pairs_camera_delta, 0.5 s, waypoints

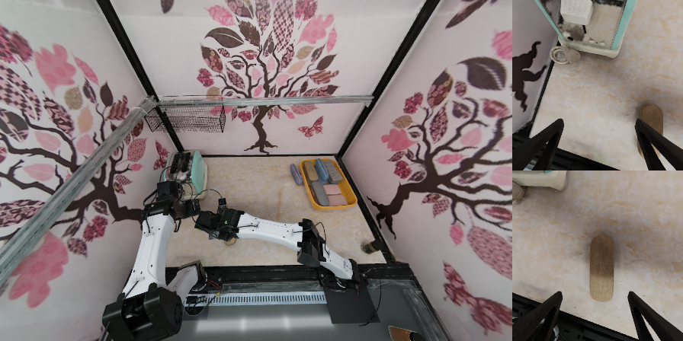R -139 252 676, -21 29 93, 96 -12 25, 91. L -317 186 682, -14 27 95, 95 -25 21, 94. Camera 801, -1 -64 -77

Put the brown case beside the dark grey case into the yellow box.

R: position x=+3 y=+53 z=+81 rotation rx=-0.2 ry=-0.2 rz=-0.2 grip=+1 | L: rotation rx=+0.0 ry=+0.1 rz=+0.0
